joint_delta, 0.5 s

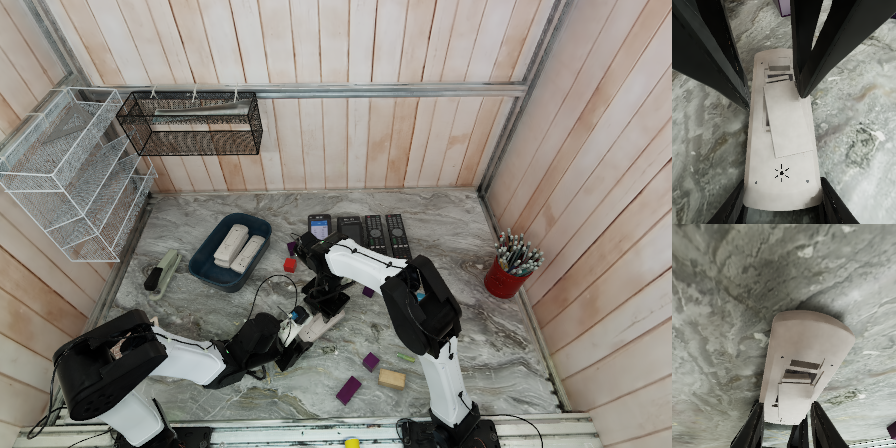R joints 40 118 89 -61 -11 79, 274 -32 44, -14 16 -98, -63 -78 -4, 34. L joints -51 95 24 32 0 0, 228 17 13, 48 -61 -63, -79 -61 0, 49. Camera -138 -68 891, 64 -1 -77, -2 -100 -1

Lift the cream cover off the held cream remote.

R501495497497502503501 L500500500500500500493
